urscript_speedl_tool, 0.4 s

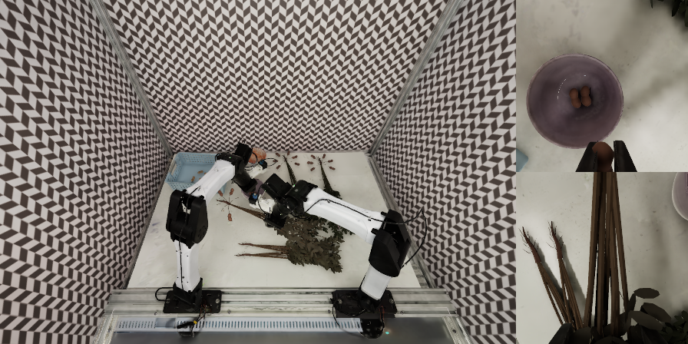R 33 740 366, -32 94 13, 37 0 93, 51. L -45 764 528, 29 94 19, 61 -3 -79, 13. Camera 888, -2 78 63, 100 2 0

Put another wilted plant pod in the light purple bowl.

speedl(in_tool([0.000, 0.000, 0.000, 0.00, 0.00, 0.00]), a=5) # right
rq_move(128) # right
speedl(in_tool([0.005, -0.059, 0.111, 0.14, -0.12, -0.25]), a=5) # left
rq_move(232) # left
